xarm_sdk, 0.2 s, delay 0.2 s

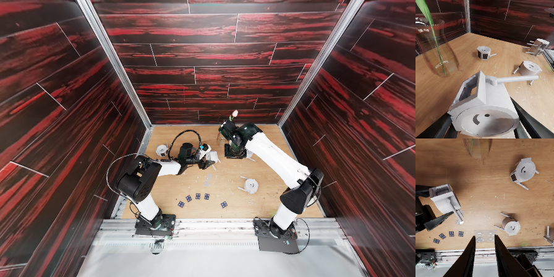R 290 -83 220, 21 0 -98, 0 -100 0, 32. L 340 30 110, 34 -87 -36, -91 -40 10, 72. Camera -58 26 795, 63 4 -78, 5 -100 -1
right.set_servo_cartesian([290.1, -82.9, 220.4, 180.0, -12.0, 0.3])
right.set_gripper_position(286)
left.set_servo_cartesian([339.6, 30.0, 109.5, 163.8, -68.0, -50.9])
left.set_gripper_position(649)

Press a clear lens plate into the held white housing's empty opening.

right.set_servo_cartesian([289.6, -83.1, 217.6, 179.8, -11.5, 0.3])
right.set_gripper_position(223)
left.set_servo_cartesian([328.6, -16.9, 135.2, 235.5, -71.6, -132.7])
left.set_gripper_position(281)
